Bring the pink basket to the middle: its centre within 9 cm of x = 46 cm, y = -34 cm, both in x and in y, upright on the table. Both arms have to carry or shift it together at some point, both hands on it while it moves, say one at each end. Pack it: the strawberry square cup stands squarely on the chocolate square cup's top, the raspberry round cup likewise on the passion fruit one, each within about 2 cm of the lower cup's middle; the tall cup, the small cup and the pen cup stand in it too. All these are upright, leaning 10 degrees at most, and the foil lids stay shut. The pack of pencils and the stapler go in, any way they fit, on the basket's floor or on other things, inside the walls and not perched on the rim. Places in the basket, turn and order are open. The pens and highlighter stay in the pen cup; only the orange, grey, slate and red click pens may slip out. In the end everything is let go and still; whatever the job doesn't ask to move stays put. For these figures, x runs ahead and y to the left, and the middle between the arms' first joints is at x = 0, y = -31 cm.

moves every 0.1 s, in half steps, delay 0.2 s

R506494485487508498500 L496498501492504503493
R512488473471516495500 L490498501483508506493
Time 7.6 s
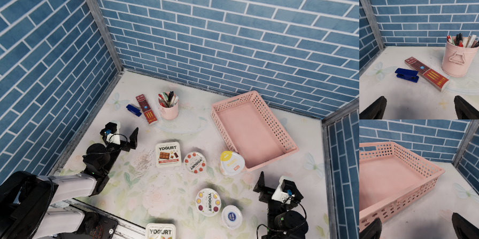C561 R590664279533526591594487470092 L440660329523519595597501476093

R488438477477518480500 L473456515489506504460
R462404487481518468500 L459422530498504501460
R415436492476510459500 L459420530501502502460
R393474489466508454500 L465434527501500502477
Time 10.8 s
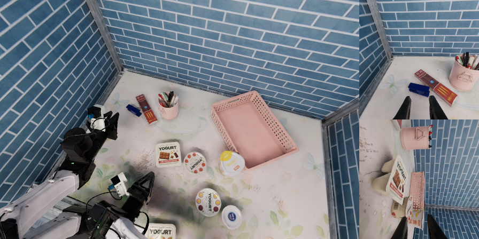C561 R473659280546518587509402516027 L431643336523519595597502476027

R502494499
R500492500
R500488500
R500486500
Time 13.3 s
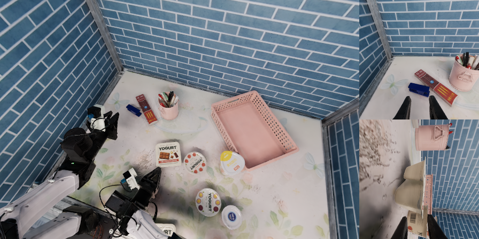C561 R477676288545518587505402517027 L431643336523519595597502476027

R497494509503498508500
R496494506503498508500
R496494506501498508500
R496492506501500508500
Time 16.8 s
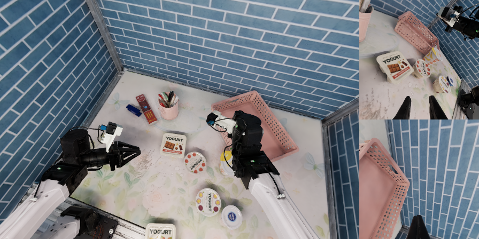C561 R559635334525540588510408538000 L461645294594529520535432435027

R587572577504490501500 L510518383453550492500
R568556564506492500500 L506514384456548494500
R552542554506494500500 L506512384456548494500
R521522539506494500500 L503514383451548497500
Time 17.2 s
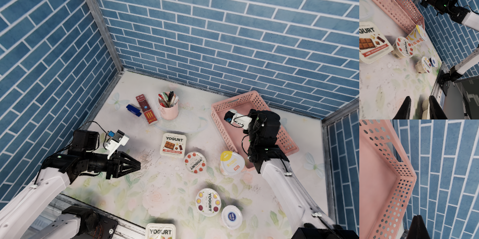C561 R577648343525542587511409541000 L463648281595530493521420444027

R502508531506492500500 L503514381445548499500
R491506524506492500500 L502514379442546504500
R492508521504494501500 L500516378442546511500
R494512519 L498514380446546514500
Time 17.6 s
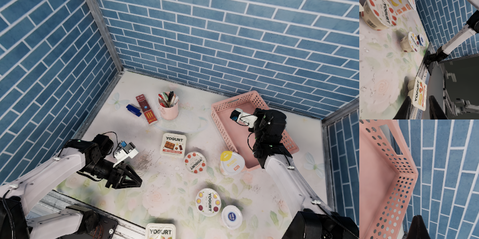C561 R581650346524541588510409540000 L464653268590528466511411456027

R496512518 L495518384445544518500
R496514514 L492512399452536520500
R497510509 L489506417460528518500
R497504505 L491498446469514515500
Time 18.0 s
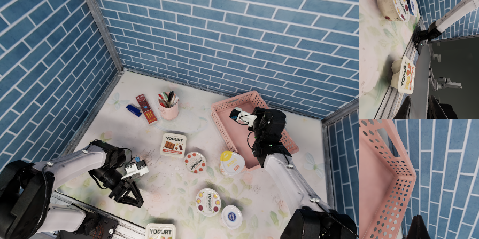C561 R580650347523540589510408539000 L466658252576523440508404472027

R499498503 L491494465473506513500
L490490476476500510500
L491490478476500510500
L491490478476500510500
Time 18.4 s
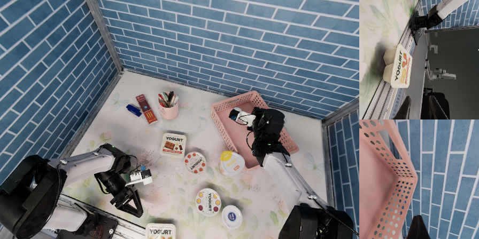C561 R580651348522540589510408539000 L466659247570522432508403477027

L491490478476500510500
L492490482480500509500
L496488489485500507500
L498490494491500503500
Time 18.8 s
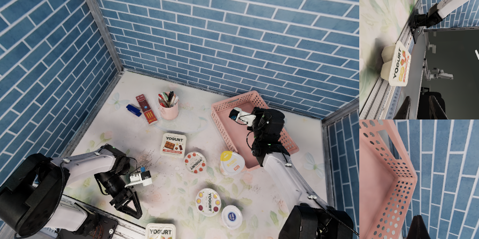C561 R580651348522540589510408539000 L465659245569520431510402482027

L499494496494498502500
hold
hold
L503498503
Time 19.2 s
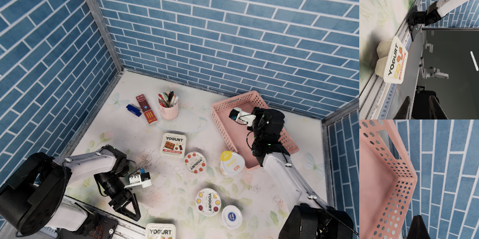C561 R580651348522540589510408539000 L464658243568518429513402487027

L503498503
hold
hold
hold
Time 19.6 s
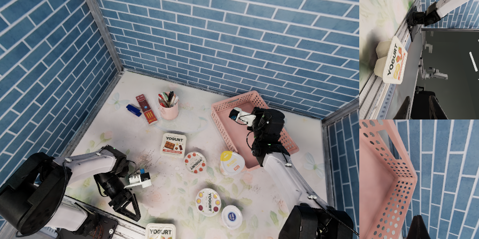C561 R580651348522540589510408539000 L465658243569518430513402487027

L497504516511496507500
L493508530519492513500
R503492501502502499500 L491508556535484516500
R507484502506504498500 L488508578546476518500
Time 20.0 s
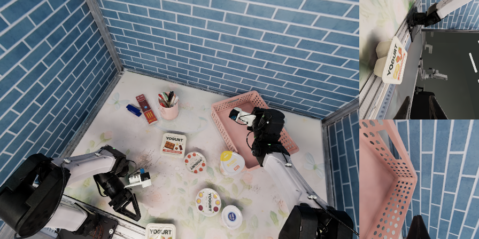C561 R580651348522540589510408539000 L465658244570519431514402487027

R488480489508506499500 L486506597556470522500
R467478477512506498500 L483506609561466526500
R434482452512506498500 L482504618561464530500
R405476435515504499500 L481504626562462534500
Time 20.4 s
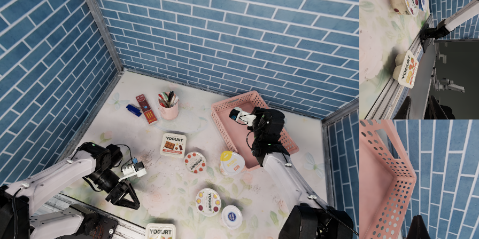C561 R580651348523539589509408538000 L463656255576538448523408467027

R386460424520504502500 L478500636561460537500
R386452422524506503500 L476496645563458538500
R391456420524508503514 L472492650564456540500
R395464419522510503509 L469486654564454542500
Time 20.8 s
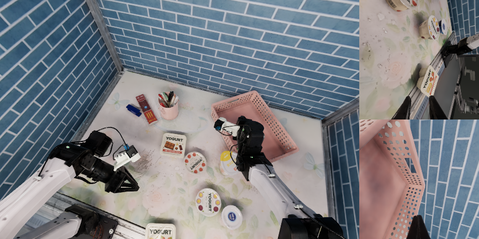C561 R562654338521538590506408538000 L460654270576560475542426448027

R399470418520512504512 L468480656565452544500
R399472418520512504500 L468474656566454546500
R401472417520512504511 L470468651566456546500
R403474416521512506508 L471462647566456546500
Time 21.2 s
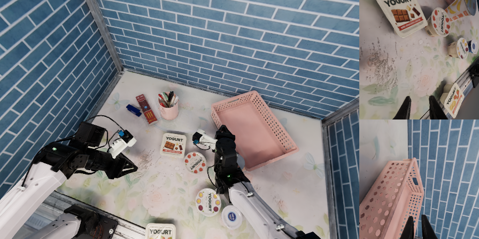C561 R539653325519533592504406533013 L456653286563577505565450443026

R403480416519512506508 L478460638560458541500
R405486416519512506505 L484458630555462539500
R403492416517512507500 L490462611546470529500
R403506416515510506500 L497462594539476521500
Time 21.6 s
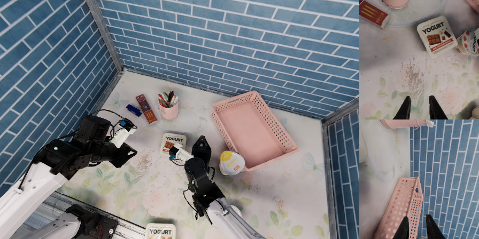C561 R517653312517527595502404527025 L453650300542585531581480445026

R407522423511508503500 L497464573532482513500
R410530431509506501500 L501466559527486506500
R428518448509506503500 L502468550523490501500
R441504463511506507500 L505470547523492499500
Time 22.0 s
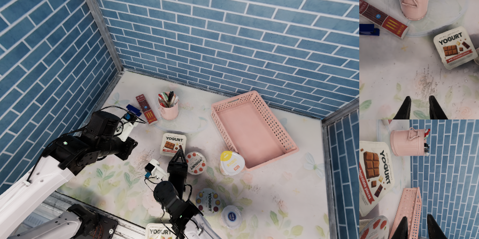C561 R496655298513522597501402522026 L453649307529586542586495450026

R475494481509508508500 L506470544522494497500
R497494492506510506500 L508470544522494497500
R513494500504510505500 L509472539518494496500
R511496501504508505500 L508478531513496496500
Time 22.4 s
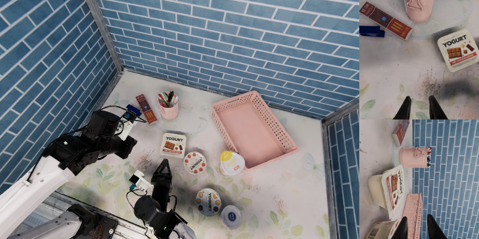C561 R485657291511519598500402519026 L452648309527585545587498451026

R509496501504506505500 L506486519509498497500
R509496501504506505500 L503494508
R507498502501506504500
R504500501
